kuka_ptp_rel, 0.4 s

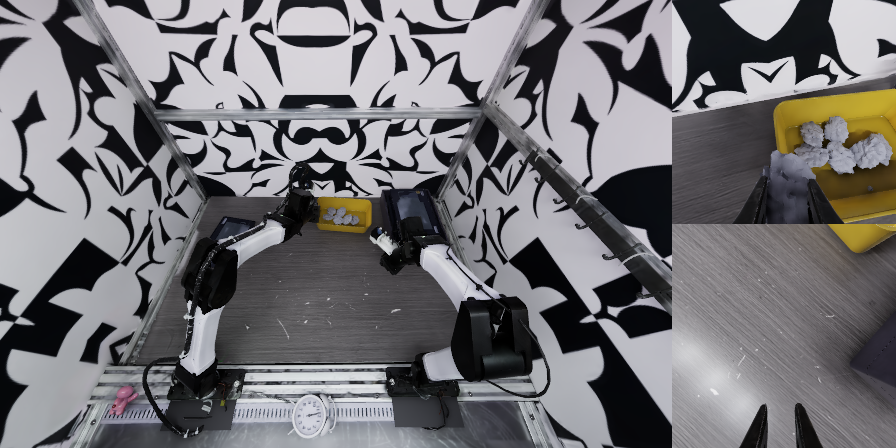R joints 5 87 60 -41 -16 -35, 336 -231 102, 32 31 -90, 68 -73 -1, 21. L joints -30 126 99 -4 -13 -9, 563 28 138, 82 -22 -52, -24 -97 1, 29. Camera -49 -55 801, 62 -1 -78, -1 -100 1

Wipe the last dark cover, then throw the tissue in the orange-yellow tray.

R: GRIP(21.3)
L: PTP_REL {A1 -2.00, A2 8.50, A3 12.28, A4 -0.48, A5 0.44, A6 1.10}
L: GRIP(0.0)
